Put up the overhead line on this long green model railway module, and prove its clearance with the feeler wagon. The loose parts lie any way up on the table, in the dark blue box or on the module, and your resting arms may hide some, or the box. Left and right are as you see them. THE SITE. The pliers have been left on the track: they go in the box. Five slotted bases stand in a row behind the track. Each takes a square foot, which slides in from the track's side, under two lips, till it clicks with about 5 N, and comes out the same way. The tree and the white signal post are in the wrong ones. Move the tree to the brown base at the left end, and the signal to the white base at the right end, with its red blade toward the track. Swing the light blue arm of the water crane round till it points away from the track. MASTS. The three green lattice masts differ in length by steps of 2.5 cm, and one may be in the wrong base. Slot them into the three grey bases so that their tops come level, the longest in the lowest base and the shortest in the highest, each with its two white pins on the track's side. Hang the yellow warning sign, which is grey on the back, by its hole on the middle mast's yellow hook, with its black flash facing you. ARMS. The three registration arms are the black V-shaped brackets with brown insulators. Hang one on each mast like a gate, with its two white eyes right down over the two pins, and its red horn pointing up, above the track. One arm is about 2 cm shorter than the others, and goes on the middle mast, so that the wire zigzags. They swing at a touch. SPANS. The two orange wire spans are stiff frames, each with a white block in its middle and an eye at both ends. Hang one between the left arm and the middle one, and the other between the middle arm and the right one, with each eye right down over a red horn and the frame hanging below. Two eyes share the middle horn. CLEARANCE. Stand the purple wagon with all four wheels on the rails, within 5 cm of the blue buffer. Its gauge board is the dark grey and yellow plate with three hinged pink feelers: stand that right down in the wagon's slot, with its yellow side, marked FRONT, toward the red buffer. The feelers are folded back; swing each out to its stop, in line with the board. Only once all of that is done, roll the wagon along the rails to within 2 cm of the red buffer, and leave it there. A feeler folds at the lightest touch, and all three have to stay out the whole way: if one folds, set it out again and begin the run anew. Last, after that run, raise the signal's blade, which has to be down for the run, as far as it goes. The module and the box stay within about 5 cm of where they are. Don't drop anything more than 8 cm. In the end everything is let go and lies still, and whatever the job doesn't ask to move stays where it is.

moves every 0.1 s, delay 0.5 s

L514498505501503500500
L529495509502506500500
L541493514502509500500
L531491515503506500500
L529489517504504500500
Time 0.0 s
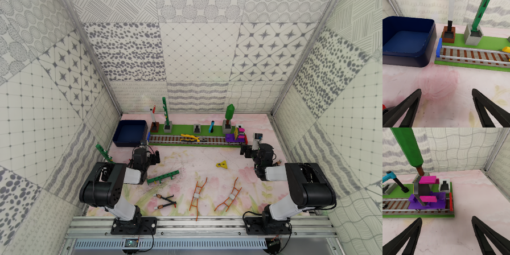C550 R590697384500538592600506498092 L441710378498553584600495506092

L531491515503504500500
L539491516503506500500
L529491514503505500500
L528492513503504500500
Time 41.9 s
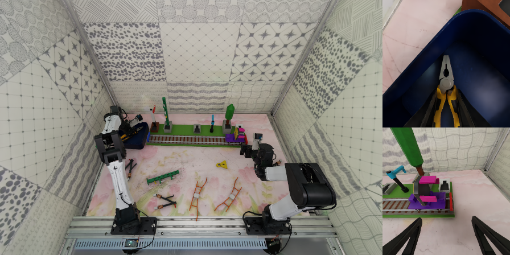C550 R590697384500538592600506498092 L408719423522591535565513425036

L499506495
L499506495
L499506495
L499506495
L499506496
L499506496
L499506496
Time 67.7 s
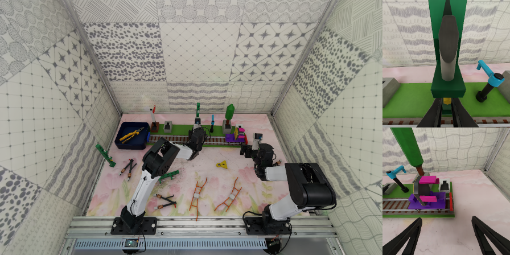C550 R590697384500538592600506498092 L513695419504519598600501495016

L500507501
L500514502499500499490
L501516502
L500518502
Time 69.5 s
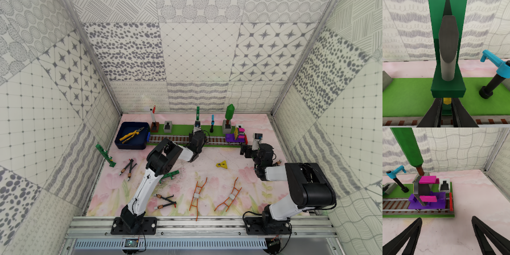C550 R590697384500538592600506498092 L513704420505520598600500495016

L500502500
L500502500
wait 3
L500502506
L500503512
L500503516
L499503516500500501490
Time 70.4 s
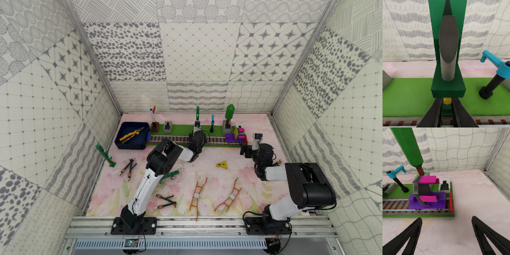C550 R590697384500538592600506498092 L513704420505519598600499495016

L500502513500500502490
L501502510501500503490
L501501513502501502490
L501500517502501501490
L501500517502502500490
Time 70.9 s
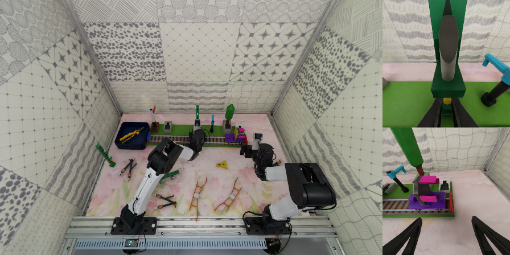C550 R590697384500538592600506498092 L513704424505518598600498495016

L501500518502503499490
L500500518501504499490
L500500519501505498490
L500500520501505498490
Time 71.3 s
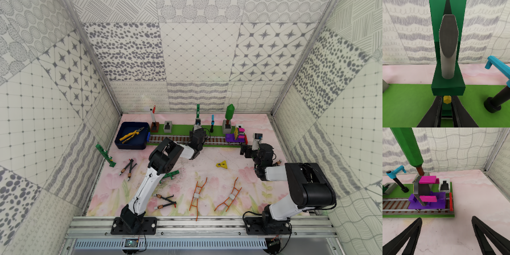C550 R590697384500538592600506498092 L513703426502516599600500498016

L501500521500505498490
L501500520500506498490
L501500516500506497490
L501498511500505498490
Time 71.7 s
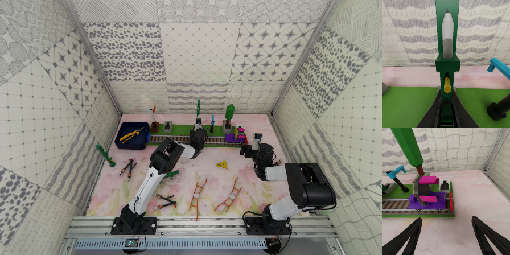C550 R590697384500538592600506498092 L514703428500515599600502500016

L501498511500505498490
L501498511500505498490
L501498511500505498490
L501498511500505498490
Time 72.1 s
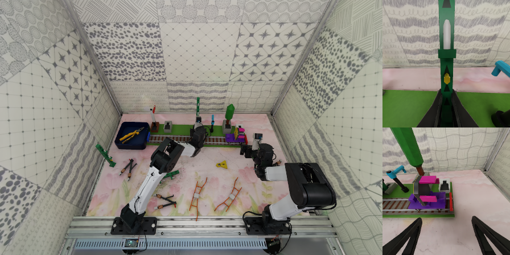C550 R590697384500538592600506498092 L513703431500514599600502500016

L501498511501505498490
L501498511501505498490
L501498511501505498490
L501498511501505498490
L501498511501505498490
L501498511501505498490
L501498511501505498490
L501498506508505498490
L501498500516505498490
L501498495523505498490
L501498489527505498490
L501498485527505499490
L502499483527505500490
L501499489518503501490
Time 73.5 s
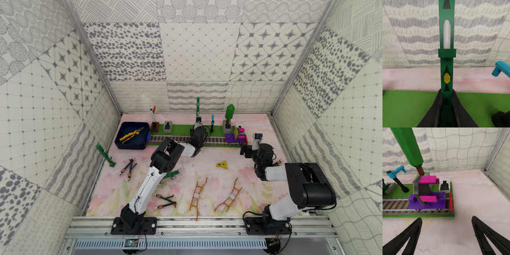C550 R590697384500538592600506498092 L513703431500512599600501500016

L500500494511502501490
L500500500500500500490
hold
L502500495
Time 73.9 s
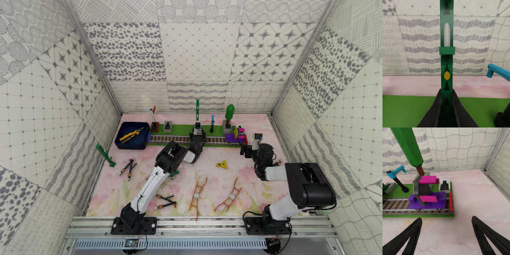C550 R590697384500538592600506498092 L513702429502487599600499498016

L502500495
L502503494498501500509
L501504493495501500500
L501506492493501501500
L501507491490502502500
L501508493488502503500
L502509493486502504500
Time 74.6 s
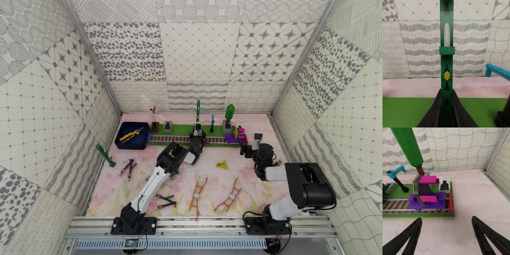C550 R590697384500538592600506498092 L513702429502484599600501498016

L503509493486502504500
L503509492485502504500
L503509494488501504500
L502509494490501505500
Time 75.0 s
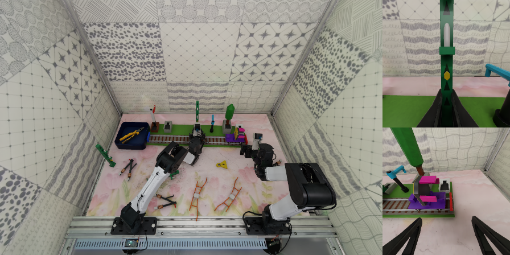C550 R590697384500538592600506498092 L513702428502485599600499497016

L502509495492501504500
L502509495493501504500
L502509494493501504500
L502509495494501504500
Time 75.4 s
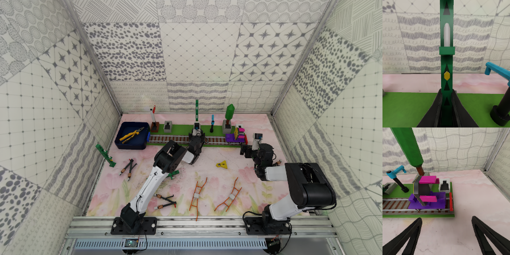C550 R590697384500538592600506498092 L512702427503494600600498496016

L502508496495500504500
L502508498496500503500
L502508498497500503500
L502507498498500502500
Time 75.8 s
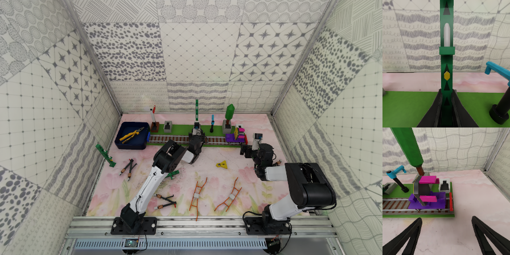C550 R590697384500538592600506498092 L512703427504496600600498496016

L502507498
L502507498
L502507498
L501507498
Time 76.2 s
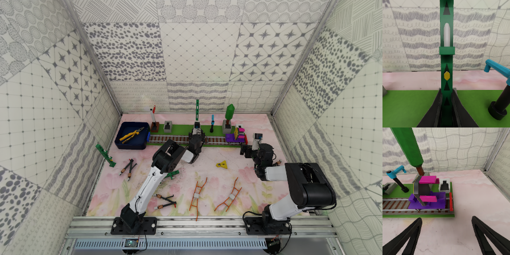C550 R590697384500538592600506498092 L512703426504499600600500496016

L501507499
L501507499
L501506499
L501506499
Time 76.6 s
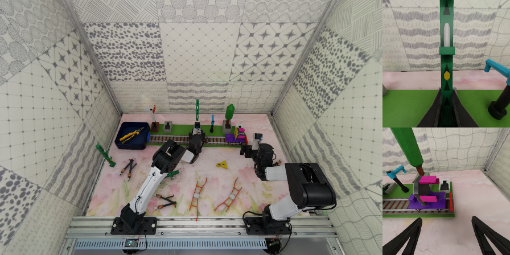C550 R590697384500538592600506498092 L513703426504500600600500496016

L501506499
L501506499
L501506499
L501506499
L501506499
L501505499
L500505499
L500505499
L500504499
L500504500
L500504500
L500504500
L500503500
L500503500
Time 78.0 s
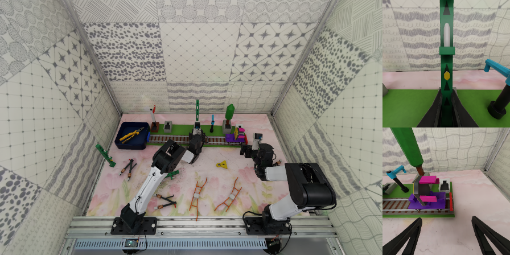C550 R590697384500538592600506498092 L513703426504500600600500496016

L500503500
L500503500
L500503500
L500503500
L500503500
R490488500501496500500 L501500498
R481476500502492501500 L501496496
R474464501504489501500 L501493495
R476466503504489501500 L501492495500500500500
R474469502503488501500 L501488497
R472474499501486501500 L500485498
R467469497501484501500 L500482498
R473472498502487500500 L500482499
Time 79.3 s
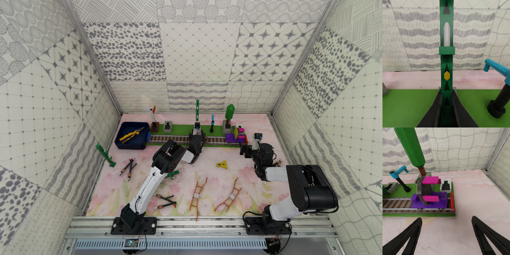C550 R588695384497538593600507500092 L513703425504499600600500496016

R471472502502486500500 L500480497
R468475505502485500500 L499478494500499499500
R463471507502483501500 L499476491499499499500
R470476506503486501500 L498476494
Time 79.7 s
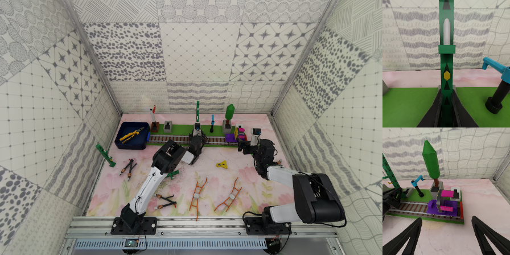C550 R581685385487533593599508511092 L513703424505500600600501495016

R470480508502485501500 L497474495500498497500
R467484511502484500500 L496464497503497494500
R461480515502482500500 L496461494502497494500
R469483511503485500500 L497462496504497494500
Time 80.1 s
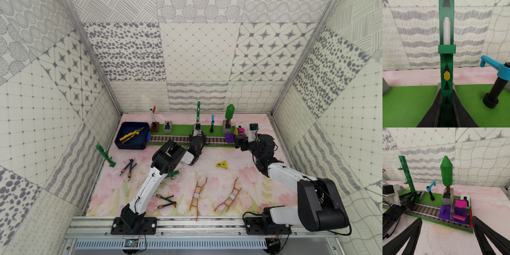C550 R574677386476530592597509522092 L513703423505502600600502495016

R469483512503485500495 L497461496504497493500
R468485515503484500495 L497460495504497493500
R461482521504482501494 L497459493504497493500
R469486514503485501494 L497460496504497493500
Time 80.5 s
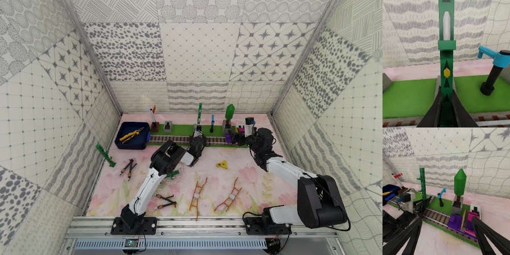C550 R564668390462525589593509537092 L514706419507510599600507493016

R469487514503485501494 L497459497505497493500
R468488517504484501494 L497459496504497492500
R462486525505482501494 L497457494504497492500
R469491517504485500494 L497458497505497492500
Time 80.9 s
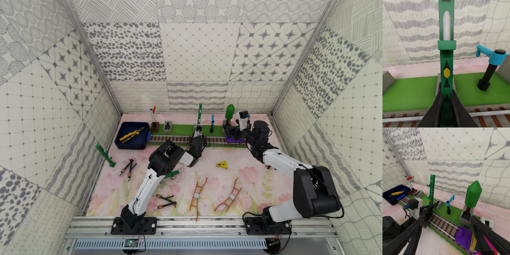C550 R557663394452522585588509547088 L514705417507513599599507492016

R470492518504486500494 L496449500507496490500
R470492520504485500494 L495447500507496490500
R466491528505484501494 L495445498507496490500
R465498531503484500494 L496443497507496489500
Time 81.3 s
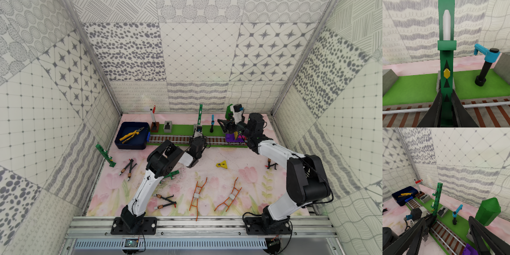C550 R547658402439518577579509561079 L514705413507518598599508491016

R466503530502484500494 L496440498508495488500
R471505525502485500494 L496439500509495488500
R471509524502485500494 L496441503510495488500
R471512525501485500494 L496443507511495488500
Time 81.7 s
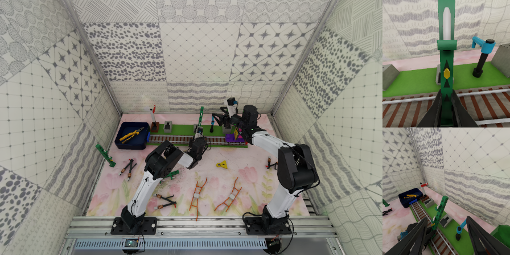C550 R539655411429513570571506571071 L514706409507524597599510490016

R474512521501487499494 L496444509512495487500
R473514515499490499494 L497444510513495487500
R474514509498492499494 L497444510513495488500
R474511508499493499494 L497444510513495488500
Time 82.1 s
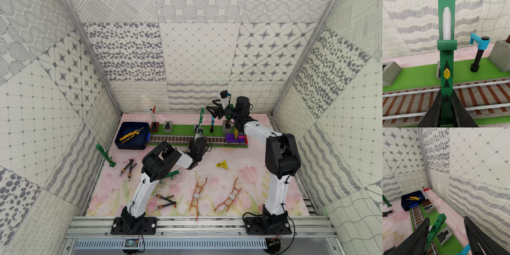C550 R531654421422509561562504578064 L514705406507529596599511489016

R477512508499494499494 L497445510513495488500
R481514507498496499494 L498447510513496488500
R486514506497497499494 L499456509511497489500
R488519504495497498494 L500463509510498490500
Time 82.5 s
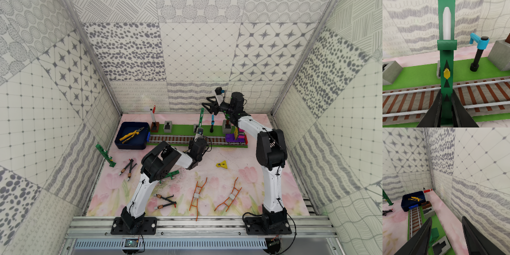C550 R523655431415506553553501585055 L514705405507530595599510489016

R489524503494498498494 L501470508509499491500
R488528504493498497494 L503476507508499493500
R487530504492498497494 L504480505507500494500
R486527505493498497494 L503486504505500496500
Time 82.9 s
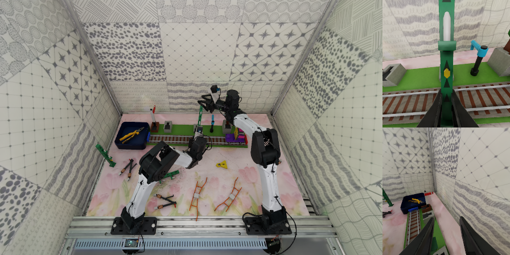C550 R517653433413503549549498587047 L513700405506527596599509492016

R488524504494499498494 L502492503503500498500
R491519504495499498494 L501499501
R494518503495500498494 L501504500
R496517503495500498494 L500506500
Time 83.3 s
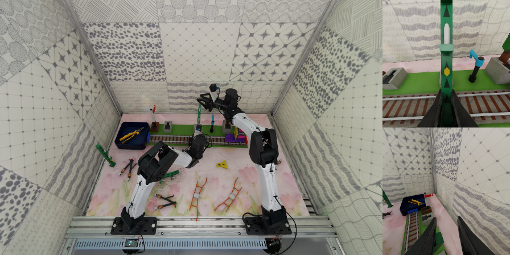C550 R515653434413503549549497587039 L513694406506522597600504493016

R496517503496500498494 L501507499498501502500
R497517503496500498495 L501507499498501502500
R497517503496500498495 L500507499498501502500
R497516502496500498507 L500507499498501502500
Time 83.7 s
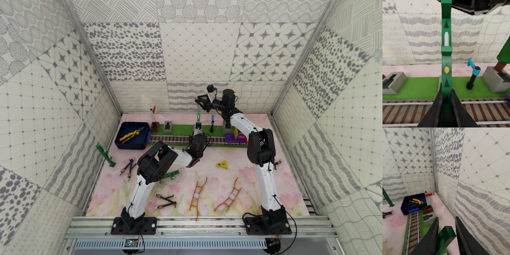C550 R513655435412504547547499588030 L514690407506517598600499494016

R497515502497500499500 L501506499
R498513501497500499500 L501505500
R498511501 L501503500
R498508500
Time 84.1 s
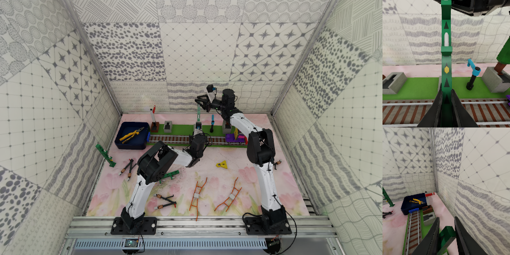C550 R512655435412504547547499588028 L514690407506516598600499494016

R498506500
R498506499
R499505499
R499505499
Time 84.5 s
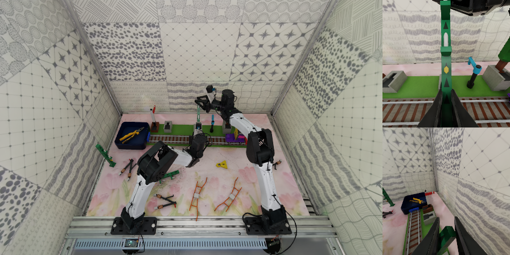C550 R512657436412506547547501588028 L514691407506518598600500494016

R499505499
R499505499
R499505499
R499505499
R499505499
R499504499
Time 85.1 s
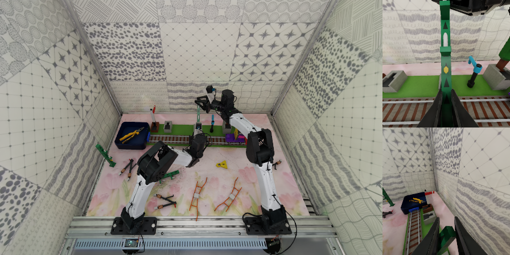C550 R512657436412506547547502588028 L514691407506519598600501494016

R499505499
R499504499
R499503499
R499502499 L500497500
R499502499 L500497500
R499502499 L500497500
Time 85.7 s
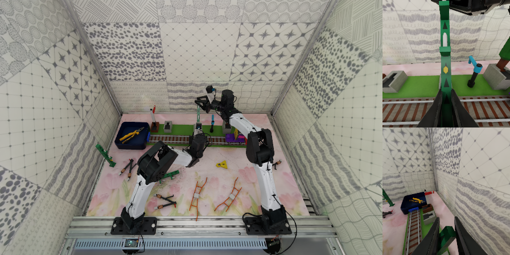C550 R512658436412506547547502588028 L514692407506519598600502494016

R499502499 L500497500
R499502499 L500497500
L500497500
L500497500
L500497500
L500497500
L500497501
L500496501
R500500500500500500516 L500496501501500499506
R500500500500500500516 L501497501
R501505490499499500512 L501497501
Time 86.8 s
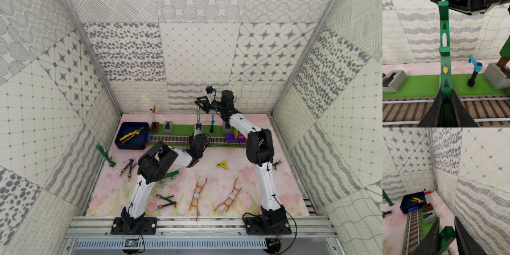C550 R512659436412507548548502588028 L514692407506519598600502494016

R500511478497497499500 L501497501
R499504472495497499500 L501497501
R494493467495494500500 L500491503
R488484461494492501500 L497487506503498497500
R485481456494491502500 L495487507503497497500
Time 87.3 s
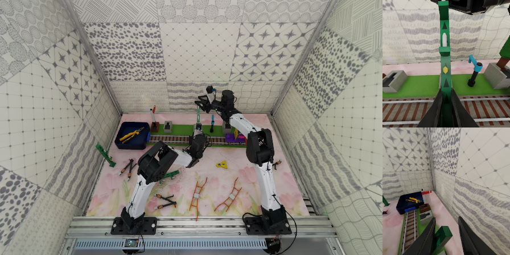C550 R513658437414506550550498587043 L513692406506519598600502494016

R483481453493490502500 L495487507503497497500
R481481453493490502500 L495488506502497497500
R481483452493491502496 L495488506502497497500
R482485452493491502500 L496489506502498497500
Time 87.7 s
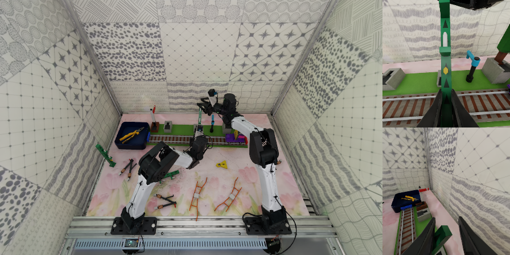C550 R517660434417506555555495583043 L515695405508521597600504491016

R485487455494492502495 L498490504
R489488462494494502500 L501491503
R492489467494495502500 L502492501
R495490476494496502500 L503495500
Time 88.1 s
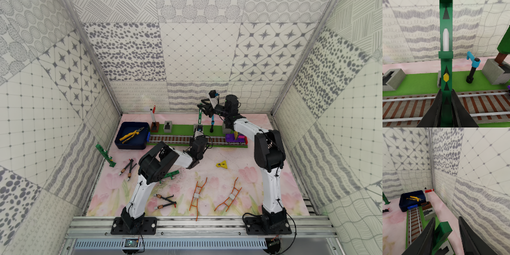C550 R516656426416506554554495584043 L515694405507520598600503492016

R495493479493496502500 L502497499
R495494481494497502500 L501498498
R496494480494497502500 L501500498
R496494480494497502500 L501499498
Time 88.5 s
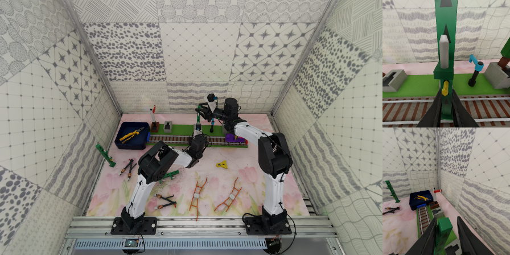C550 R513654416414507551550495586038 L513693407506519598600502494017

R497494481493498502500 L501500498
R497493482494498502500
R497492485494498502500
R497492488494498502500
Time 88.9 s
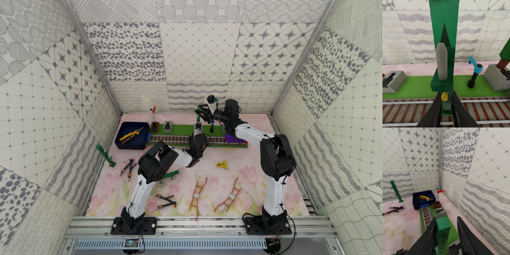C550 R513653411413506549549495587038 L514692407506518598600500494017

R498491490494498502500
R498491490494498503500
R498492491494498502500
R498492491494498502500
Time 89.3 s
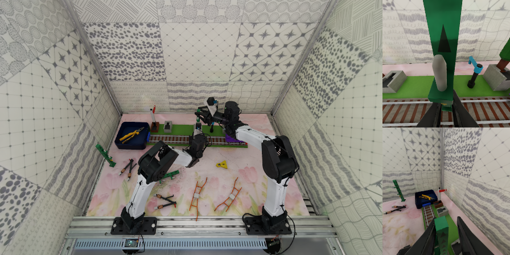C550 R512653408413507549549495587038 L514692407506518598600500494017

R498492492494499502500
R498494493495499502500 L499502500
R498496494495498503500 L499505500
R497498495495498503500 L499506500
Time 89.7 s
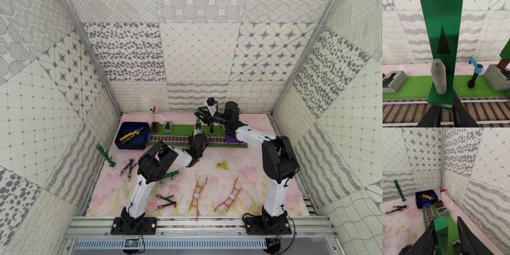C550 R512653407413507549548495587038 L513692407506518598600501494017

R497497496496498502500 L500506499
R497497496497498502500 L500506499
R497497496498498502500 L500506499
R497497496498498502500 L500506500
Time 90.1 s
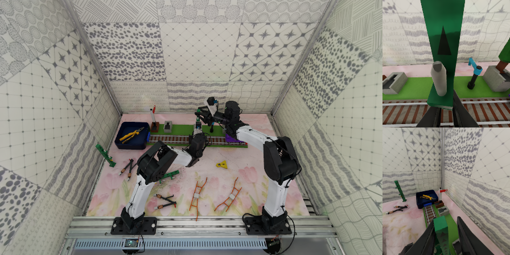C550 R512652407413508549549496587038 L513690407506518598600501494017

R497497496499498502500 L500506500
R497497496 L500505500
R497497497 L500505499
R497497497 L500505499
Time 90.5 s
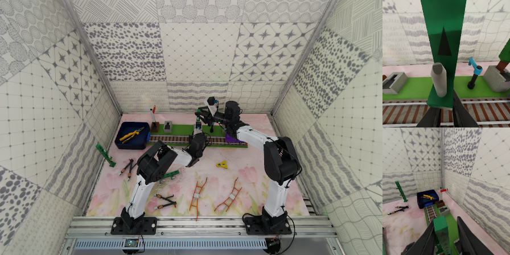C550 R512652406413509549549498587038 L513690407506518598600501494017

R497497497 L500505500
R497497497 L499505500
R497497497 L500505500
R497497497 L500505499
R497497497 L500505499
R497497497 L500505500
R497498497 L500505500
R498498497 L500504500
R498498497 L500504499
R497498497 L500504500
R498498497 L500504500
R498498497 L500504500
R500499498500497500500 L500504499
R503499499501495499500 L500504500
R503497497502492500500 L500503500
R503495496504490500500 L500502500
R502493497506489500500
R502492497507488500500
R502492498509488499500 L499502499
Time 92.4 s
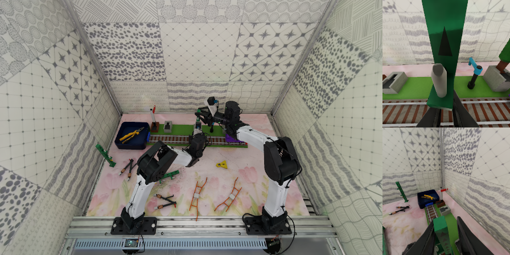C550 R512653406413509549549500587038 L513691407506518598600501494017

R503492499510488499500 L499504499
R503492499511487499500 L498505500498500502500
R504492498513487499500 L497506500498500503500
R504492499514490499463 L497506500497500503500
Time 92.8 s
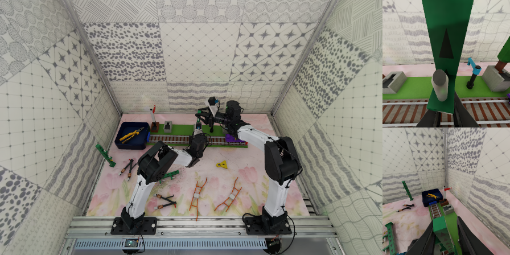C550 R513653404410510542543503590038 L514690407506517598600500494017

R508491509517497499463 L497505500498500504500
R509489512518499500468 L497505500498499503500
R509489512518499500468 L497505500498499503500
R509488512518499500468 L497505500498499503500
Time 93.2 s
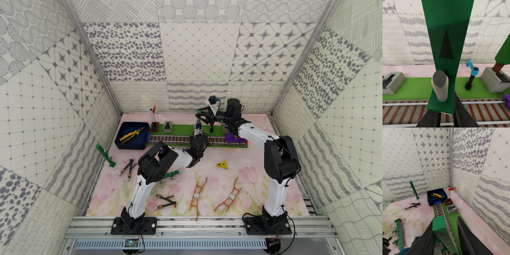C550 R512652403407510535536506593038 L515690407507516598600498493017

R509488511518500500490 L497504500498499503500
R508487511518501500490 L498503500
R507487511518502499490 L498502500
R507486510518502499490 L499501501
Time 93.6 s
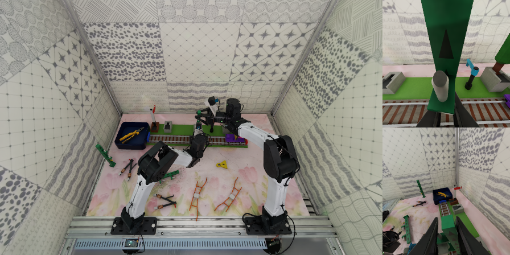C550 R511653400404511527528509596033 L515690407507516598600498493017

R506486510518503499490 L499501500
R504487508517503499490
R504488508515504499490 L499502500
R504489508513504500490 L499502499
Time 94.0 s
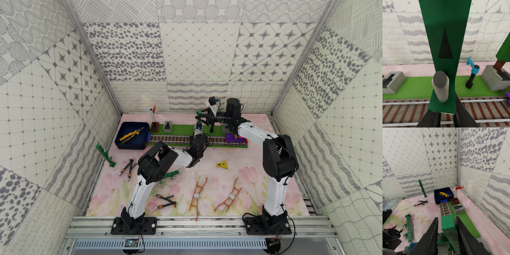C550 R511654400403510524525510596033 L515691406507518598600500493017

R504489508511504500490 L499503499
R504491507508504500490 L499504499
R504492507506504500490 L499504498
R503492506505504500490 L499504498
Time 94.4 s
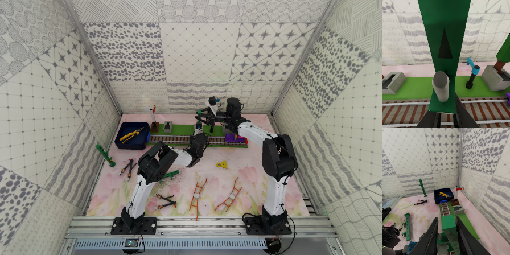C550 R511653400403510522523506597033 L514690407507517598600500493017

R503492506504504501490 L499504498
R503492506503504501490 L499504498
R503493506503504501490 L499504498
R503493506503503501490 L499504498
